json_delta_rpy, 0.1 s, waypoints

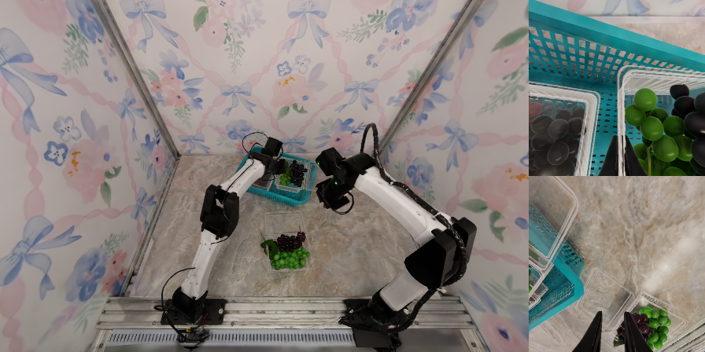R 317 -150 185, 15 4 -99, -87 -47 -15, 19. L 556 0 106, 52 -37 -77, -24 -93 28, 4. Camera -49 74 797, 63 0 -78, 0 -100 0

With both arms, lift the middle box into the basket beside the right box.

{"right": {"position": {"x": 9.6, "y": -36.4, "z": 5.5}, "rotation": {"roll": -10.0, "pitch": -4.0, "yaw": 22.8}, "grip": 0.09}, "left": {"position": {"x": -2.4, "y": -6.5, "z": -50.2}, "rotation": {"roll": 6.7, "pitch": 0.1, "yaw": -6.9}, "grip": 0.00}}
